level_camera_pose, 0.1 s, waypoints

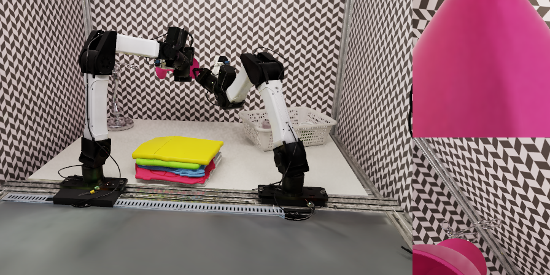R -40 249 1459, -62 -32 72, 48 58 66, 10. L -67 232 1437, 28 38 88, 9 -93 37, 83. Camera 541, 0 34 94, 100 0 0
R490562615438468572548558566010 L483558609528538588509407537083

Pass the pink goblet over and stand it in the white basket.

R490562615438469572547558566004 L483558609528538588509408537090
